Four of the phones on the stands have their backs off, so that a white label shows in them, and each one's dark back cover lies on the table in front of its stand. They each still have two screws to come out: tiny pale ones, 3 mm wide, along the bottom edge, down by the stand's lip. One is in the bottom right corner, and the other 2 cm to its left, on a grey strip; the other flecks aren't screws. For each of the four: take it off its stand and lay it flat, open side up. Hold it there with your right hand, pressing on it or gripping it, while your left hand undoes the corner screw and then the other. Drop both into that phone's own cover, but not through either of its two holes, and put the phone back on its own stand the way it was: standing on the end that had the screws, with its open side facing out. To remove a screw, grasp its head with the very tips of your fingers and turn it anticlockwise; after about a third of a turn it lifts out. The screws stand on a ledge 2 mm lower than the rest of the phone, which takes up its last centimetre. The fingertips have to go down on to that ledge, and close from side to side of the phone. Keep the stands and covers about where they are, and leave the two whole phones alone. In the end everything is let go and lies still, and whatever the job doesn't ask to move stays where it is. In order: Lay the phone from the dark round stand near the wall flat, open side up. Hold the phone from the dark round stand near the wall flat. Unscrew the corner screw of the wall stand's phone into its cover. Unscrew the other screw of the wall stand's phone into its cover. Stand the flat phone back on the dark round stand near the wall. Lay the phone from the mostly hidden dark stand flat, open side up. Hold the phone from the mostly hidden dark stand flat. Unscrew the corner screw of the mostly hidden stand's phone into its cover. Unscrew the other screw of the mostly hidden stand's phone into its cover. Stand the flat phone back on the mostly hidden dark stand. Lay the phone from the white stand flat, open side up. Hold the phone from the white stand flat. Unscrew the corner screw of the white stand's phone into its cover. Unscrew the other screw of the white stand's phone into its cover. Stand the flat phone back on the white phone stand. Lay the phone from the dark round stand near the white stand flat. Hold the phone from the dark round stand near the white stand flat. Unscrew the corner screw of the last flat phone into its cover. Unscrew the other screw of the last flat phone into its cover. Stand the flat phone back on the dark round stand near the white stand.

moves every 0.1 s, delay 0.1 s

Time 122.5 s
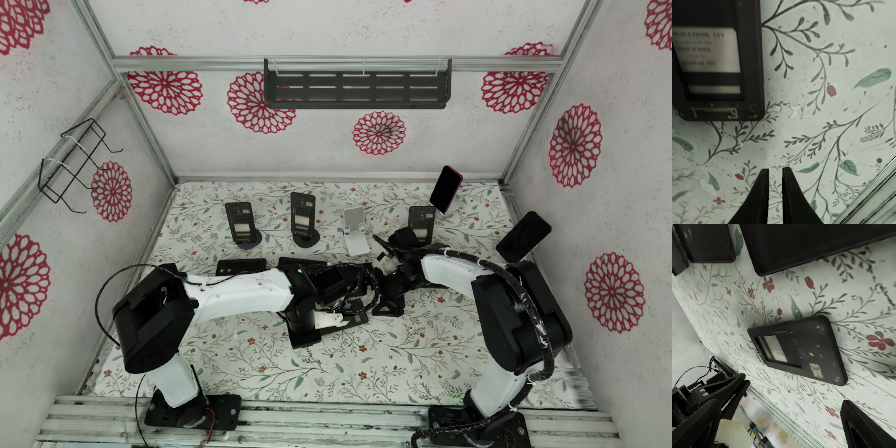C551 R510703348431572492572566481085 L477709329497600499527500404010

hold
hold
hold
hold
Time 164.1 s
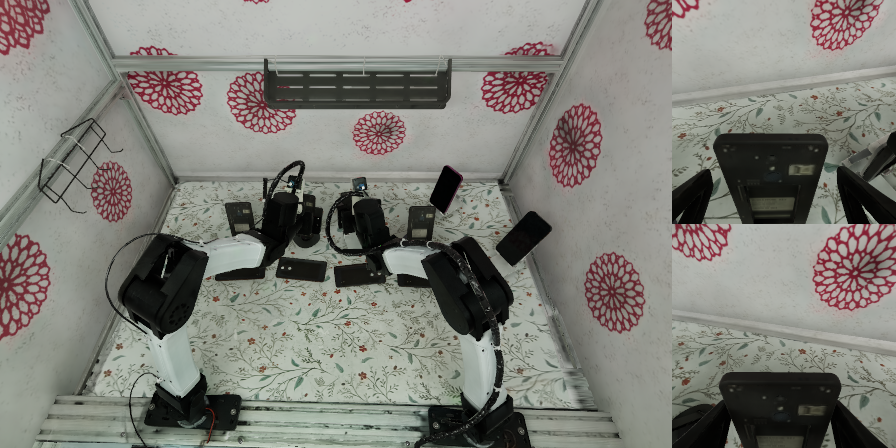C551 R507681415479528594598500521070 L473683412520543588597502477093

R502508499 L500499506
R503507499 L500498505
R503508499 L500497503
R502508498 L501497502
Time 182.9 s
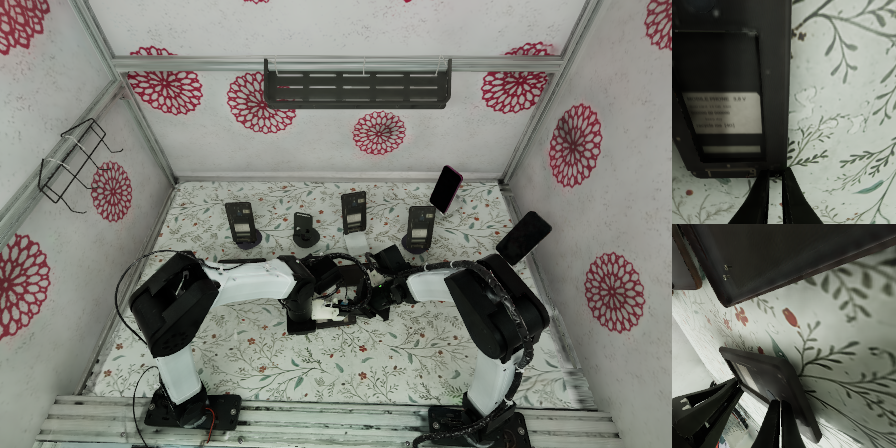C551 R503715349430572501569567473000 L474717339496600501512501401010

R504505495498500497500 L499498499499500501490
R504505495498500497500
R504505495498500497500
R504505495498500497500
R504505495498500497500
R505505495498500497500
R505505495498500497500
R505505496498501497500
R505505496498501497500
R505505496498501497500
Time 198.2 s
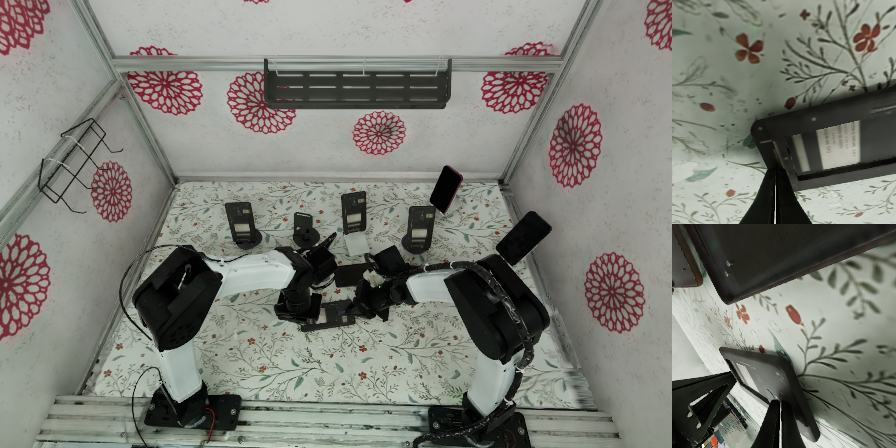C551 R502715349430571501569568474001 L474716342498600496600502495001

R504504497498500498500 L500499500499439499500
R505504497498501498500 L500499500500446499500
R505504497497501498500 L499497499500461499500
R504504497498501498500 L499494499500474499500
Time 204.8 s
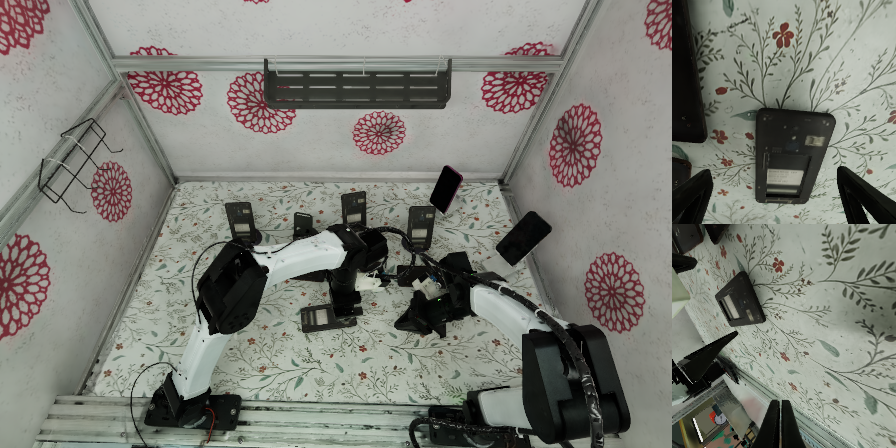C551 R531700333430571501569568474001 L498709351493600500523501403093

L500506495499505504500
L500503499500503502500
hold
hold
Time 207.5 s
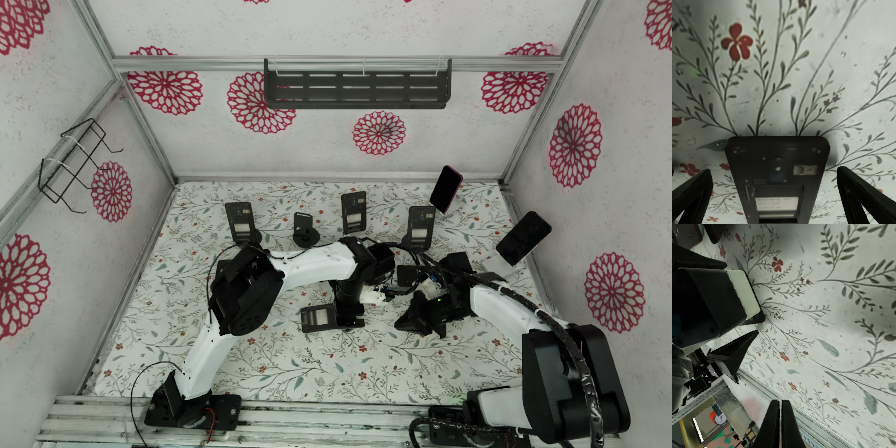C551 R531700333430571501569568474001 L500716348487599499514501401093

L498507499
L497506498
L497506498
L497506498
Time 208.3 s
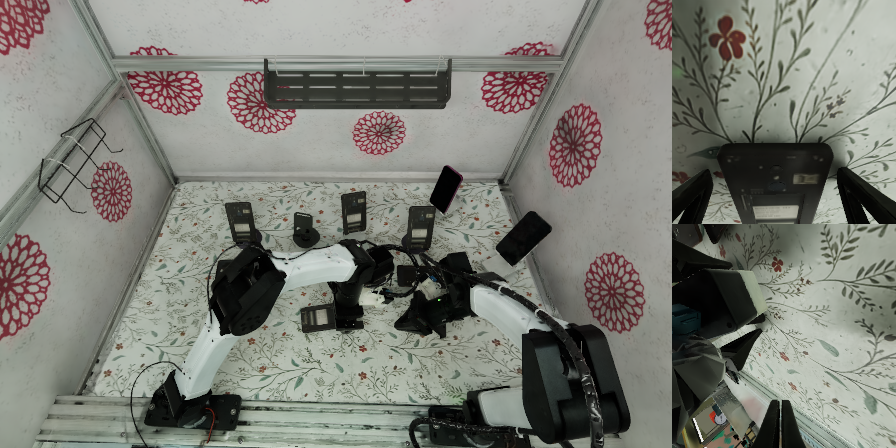C551 R531700333430571501569568474001 L499718348487599499513501401093

hold
L500500499500500501460
L499500499500500501460
L500500499500499500460
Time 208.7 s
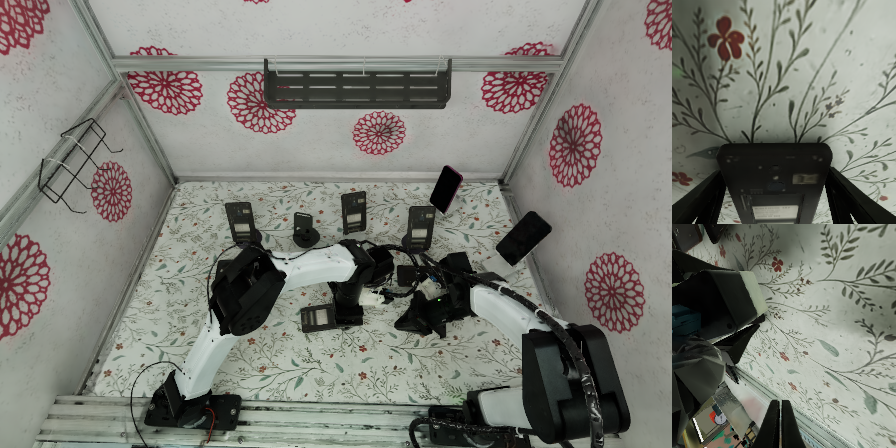C551 R531700333430571501569568474001 L499718348487599499513500401072

L500500500500499500460
L500500500500499500460
L500500500500500500460
hold
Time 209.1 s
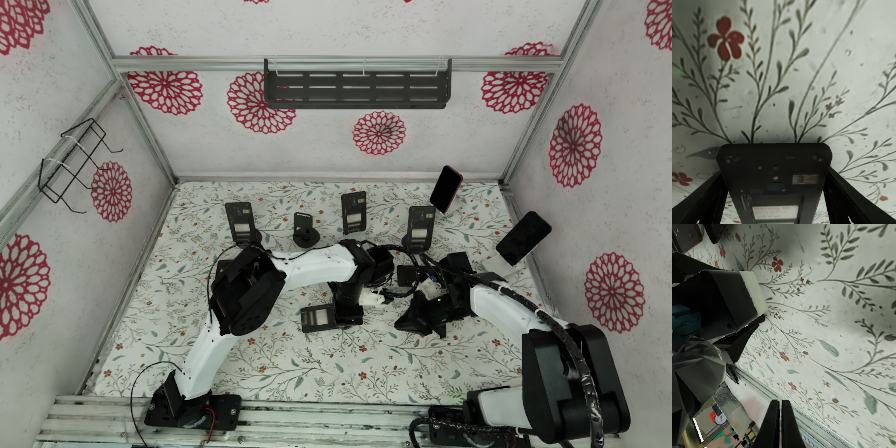C551 R531700333430571501569568474001 L499718348487599499513500401070

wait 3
L500494500
L499487500
L499474501
L498460502501499500490
L502448515508494491490
L504441528515489483490
L499434546523480472490
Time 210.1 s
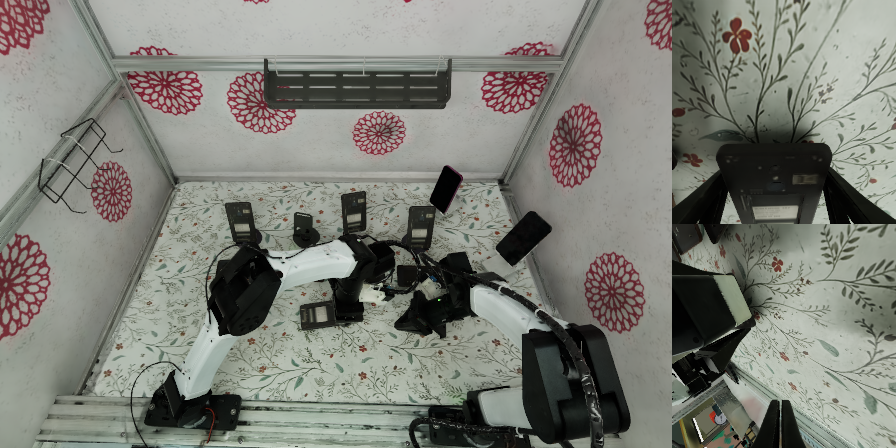C551 R531700333430571501569568474001 L499712349488599499514501401070

L494431562530474465490
L488431571534469461490
L488431576537467459490
L488429577539467458490
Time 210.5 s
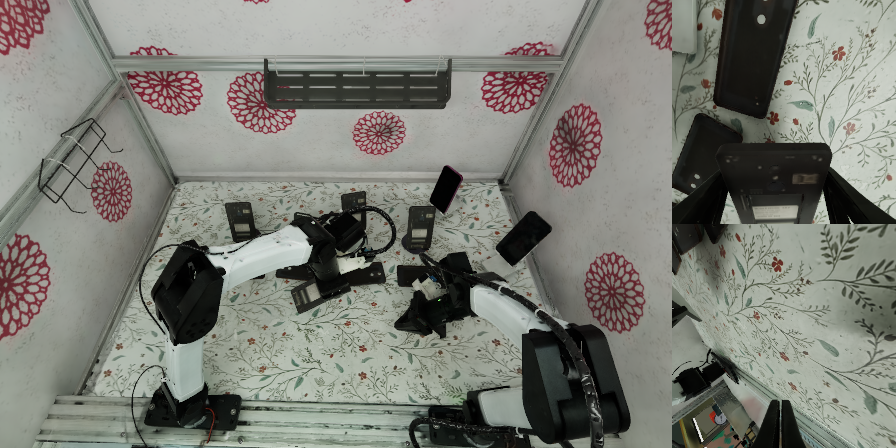C551 R531700333430571501569568474001 L492697362513597522541515410070

L487425578540466457490
L485421578541466456490
L482416577542466456490
L480417571541468458490
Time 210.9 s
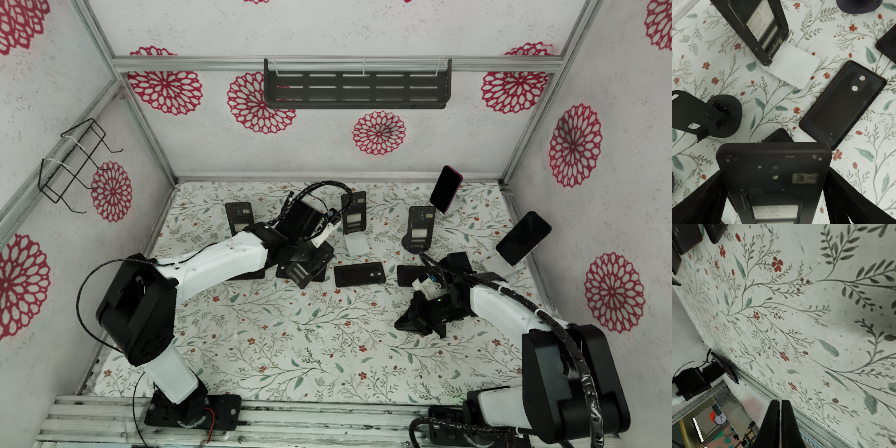C551 R531700333430571501569568474001 L484688378527582551570520431070

L478418566539470461490
L481428557534474467490
L483436550530478472490
L488455542522483480490
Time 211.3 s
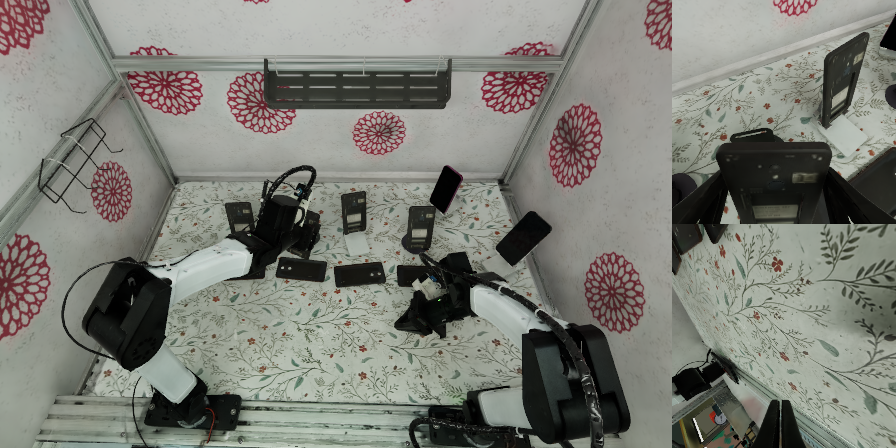C551 R531700333430571501569568474001 L476679395527557578591512460070

L490475537514487487490
L493486530509491492490
L497484526508494494490
L501473524510496493490
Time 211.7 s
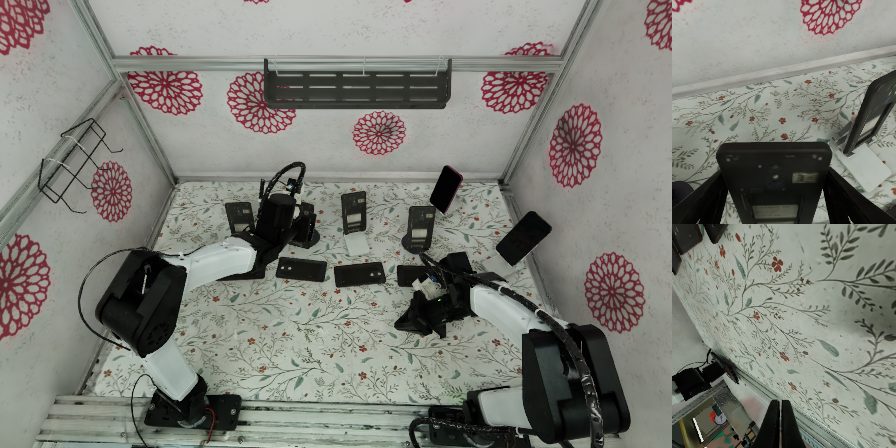C551 R531700333430571501569568474001 L472680403521549584596506472070

L503465523512497493490
L503461521513497492490
L503460518513498492490
L503460517512498493490
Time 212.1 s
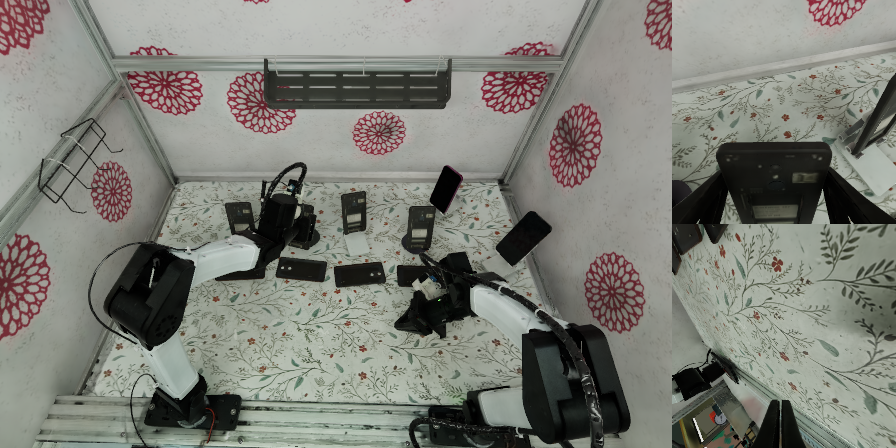C551 R531700333430571501569568474001 L472684405519552583596506474070

L503460516512498493490
L504460516512498493490
L504462515512498493490
L503466513511498494490
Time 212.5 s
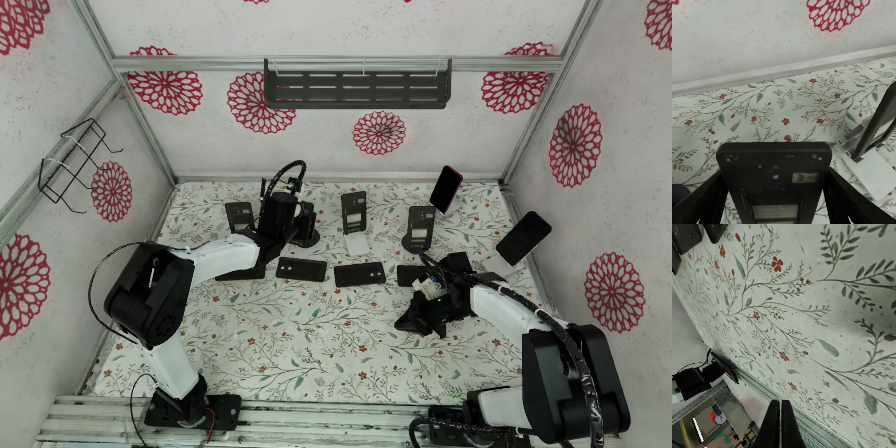C551 R531700333430571501569568474001 L472681407520549585596505474070

L501474509509498495490
L499483505506499497490
L499489503503499498490
L499493501
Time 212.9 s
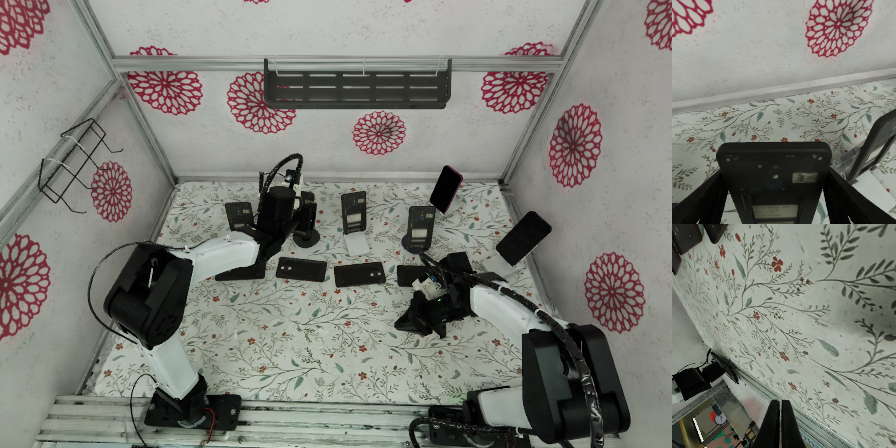C551 R531700333430571501569568474001 L473676410521542588597503476070

L500494500
L500496499
L500497499
L500497499
L500497499
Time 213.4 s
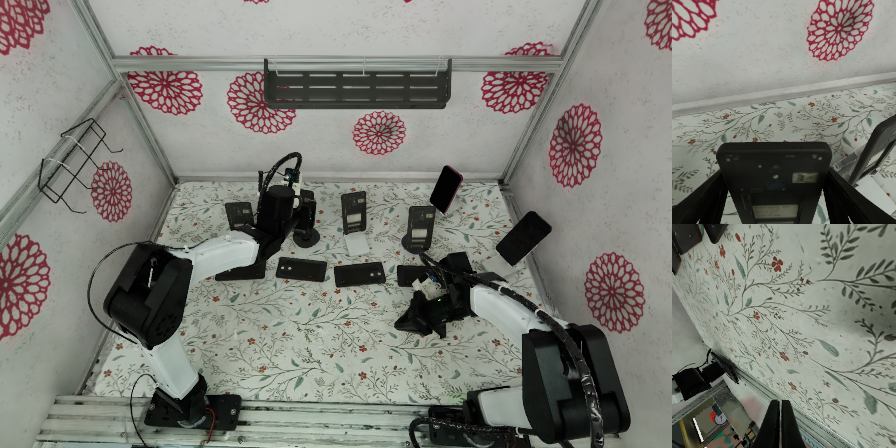C551 R531700333430571501569568474001 L473675410520541589597503476070

L500498499
hold
hold
L500503499
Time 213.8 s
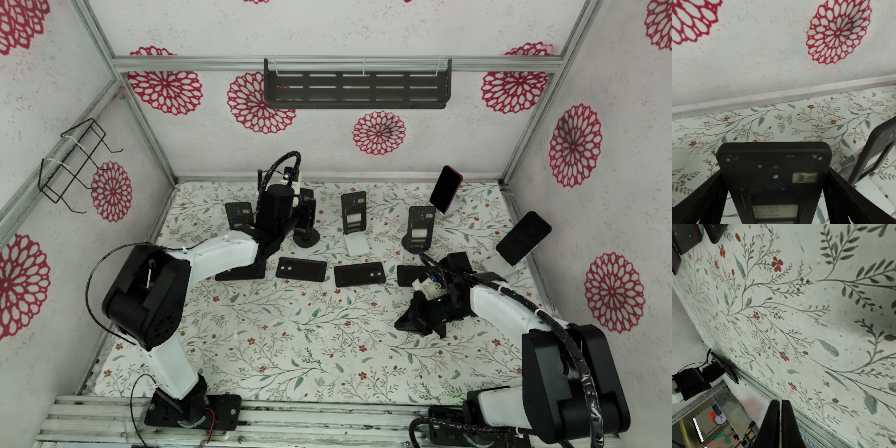C551 R531700333430571501569568474001 L473673410521541589597502476070

L500503499
L500503499
L500503499
L500503499
L500503499
L500503501
L500504502
L501506505
L501509508
L502513510
L502518511
L503523509
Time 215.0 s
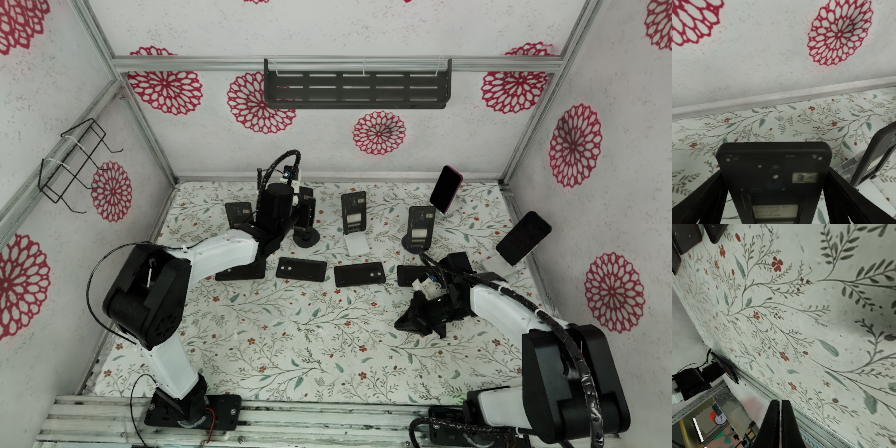C551 R531700333430571501569568474001 L472674411520541589597502477070

L503522507
L503519505
L502519503
L501521502
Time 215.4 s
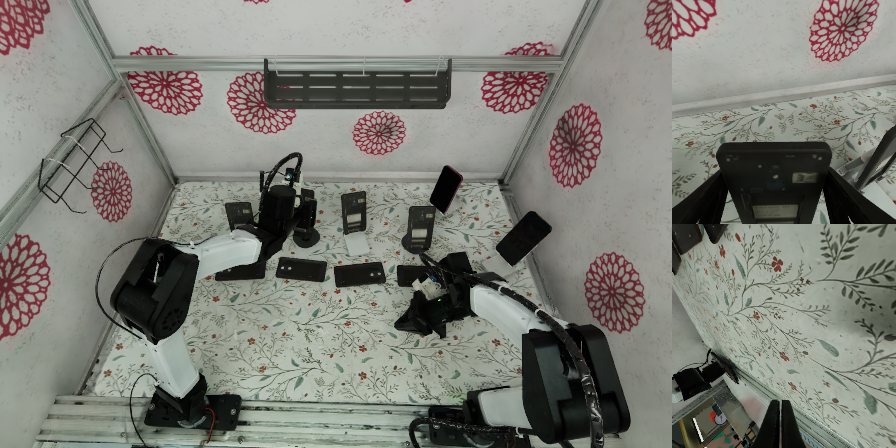C551 R531700333430571501569568474001 L473676413520540589597502477070

L500523500
L500524500
L500523499
L500522499
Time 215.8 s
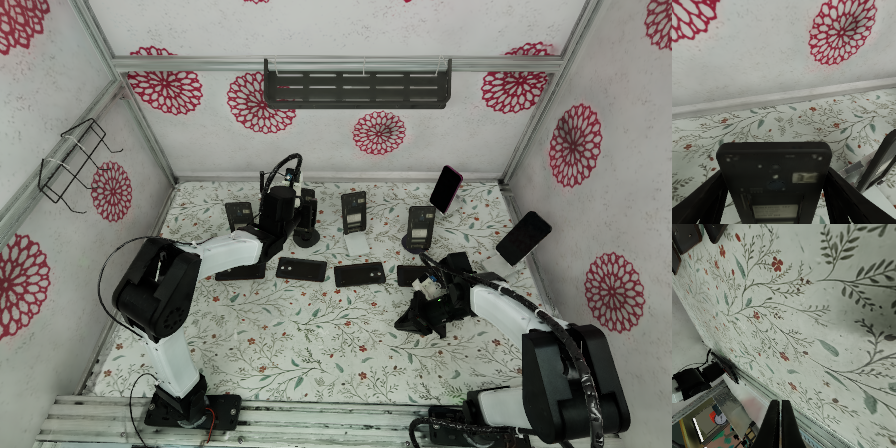C551 R531700333430571501569568474001 L473677413520539590597502477070

L500522499
L500522499497501502490
L499520499497501502490
L500511499
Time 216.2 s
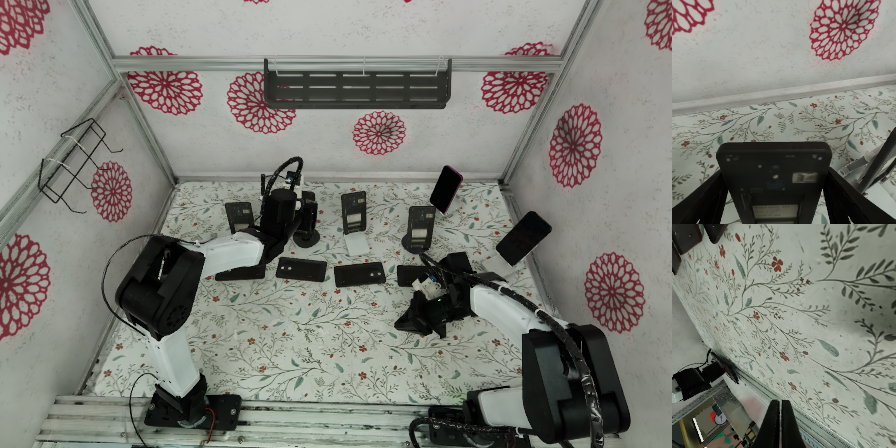C551 R531700333430571501569568474001 L473680413520541589597502477070

L500502500
hold
hold
hold
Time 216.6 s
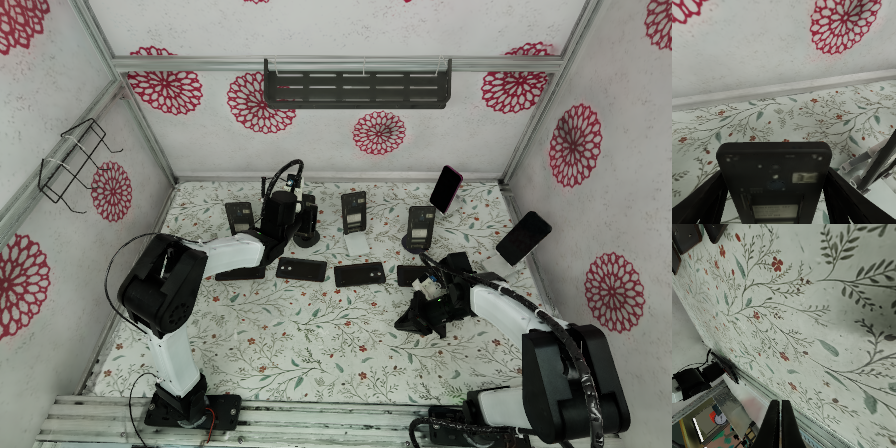C551 R531700333430571501569568474001 L473682413520541589597502477070

hold
R500500501500500500540 L500501500500500500525
R500500500500500500540 L500501500500500500525
R500499501500500500540 L500500500500500500521
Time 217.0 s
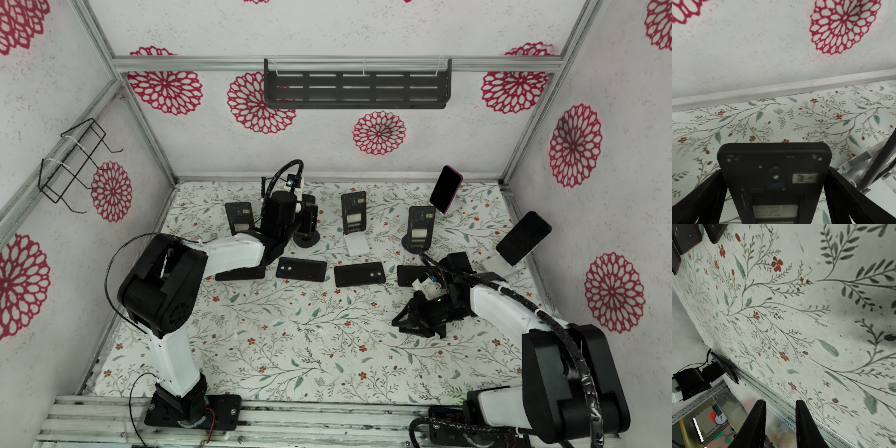C551 R531700333430571501569568474030 L473682413521541589597502476082

R500499501500500500540
R500499501500500500540 L500502499
R500499501500500500523 L500502499
R500499501500500500508 L500502499
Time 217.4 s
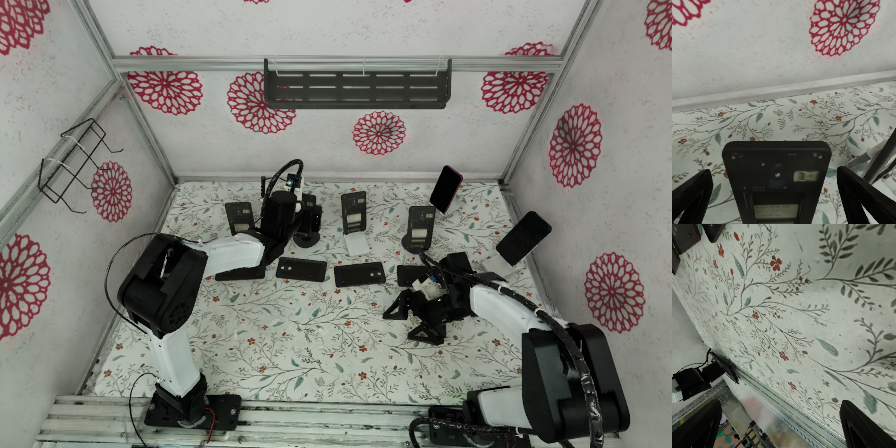C551 R531701333430571500569568474087 L473682413521541589597502476093

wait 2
R500499502
R500498502
R500498502
R499498502
R499499501 L499498495
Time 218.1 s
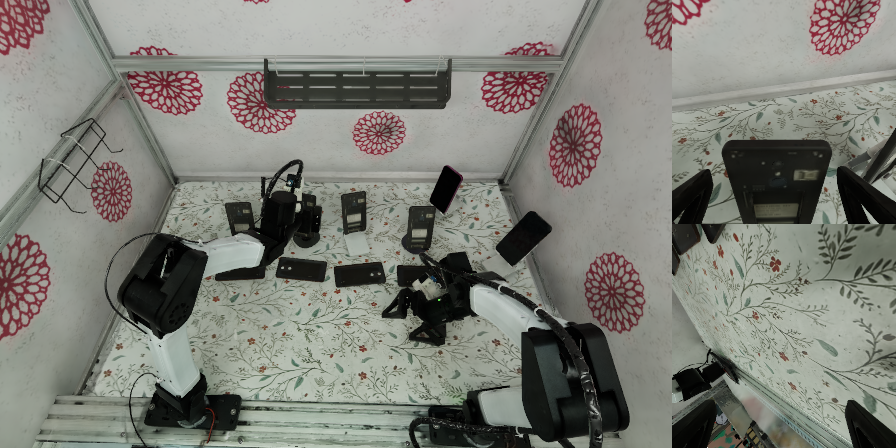C551 R531701333430571500569568474092 L473682413521541589597502476093

L498495490
L496488477499500500500
L494476467
L493466465501499499500
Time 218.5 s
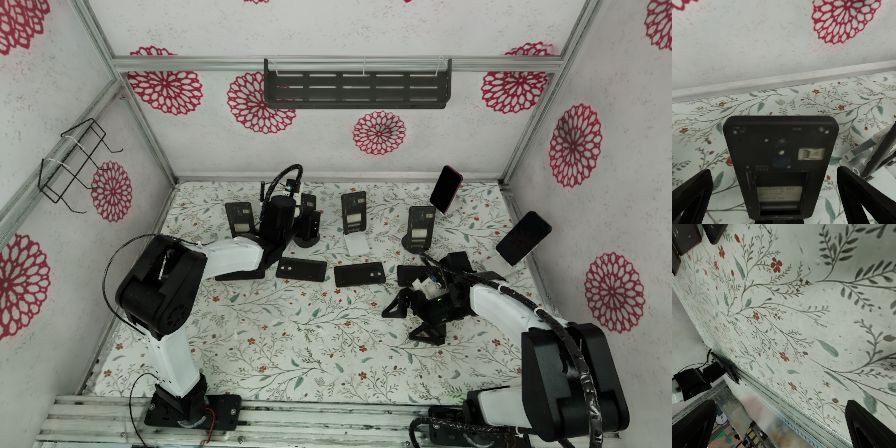C551 R531700333430571501569568474092 L471684409520544587597503476093

L496464468
L496476476
L495489481498498500500
L495497488497498501500
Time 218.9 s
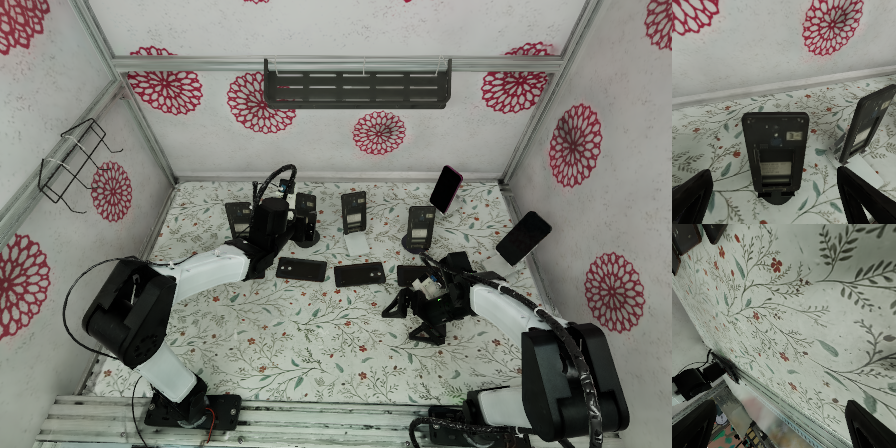C551 R531700333430571501569568474092 L471675401522541588597503475093

L497497492
L498494495
L499492496
L499491496
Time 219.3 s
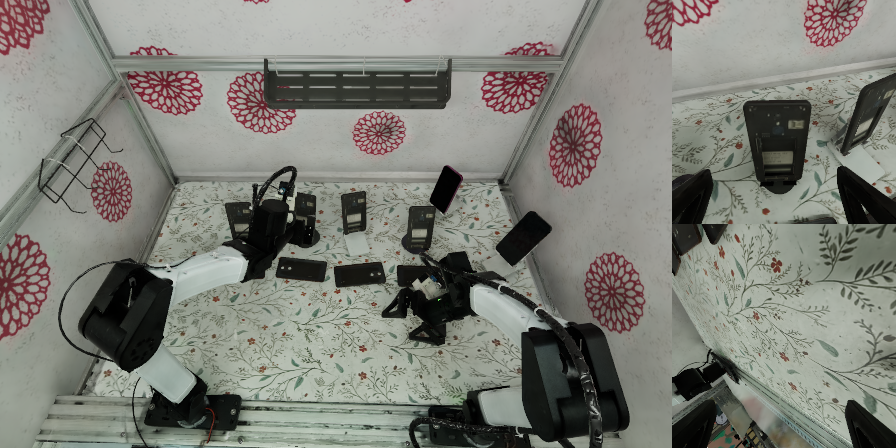C551 R531700333430571501569568474092 L470676399521545587597504475093

L499491497
L499493498
L499497500
hold
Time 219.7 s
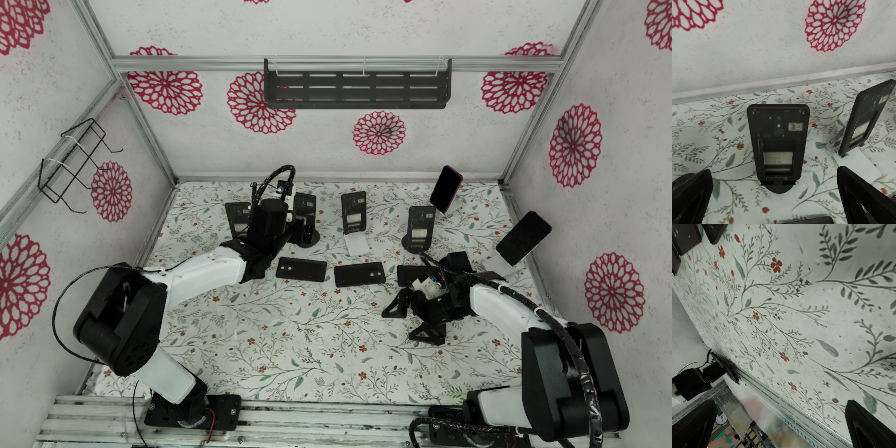C551 R531700333430571501569568474092 L469674398520543588597503476093

hold
hold
hold
hold
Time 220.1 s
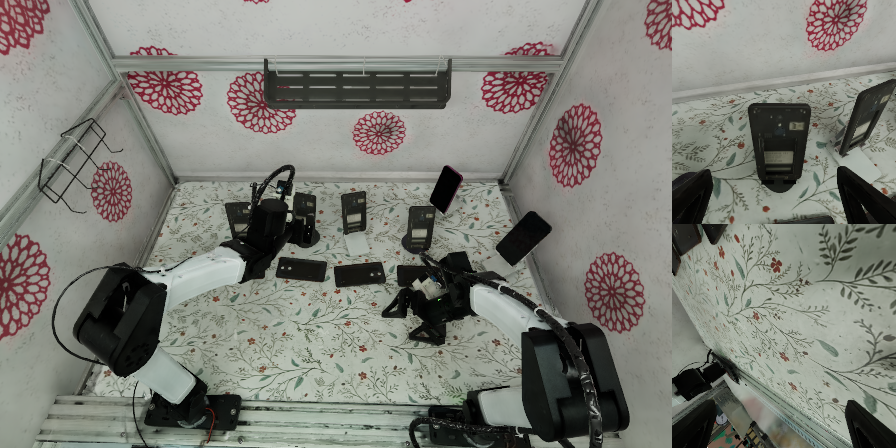C551 R531700333430571501569568473092 L469674398520544588597503477093

hold
hold
hold
hold
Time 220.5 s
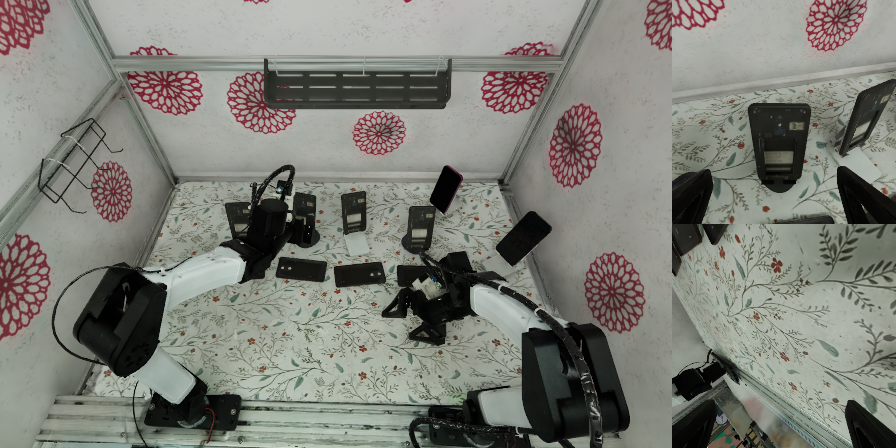C551 R531700333430571501569568474092 L469674398520544588597503477093

hold
hold
hold
hold
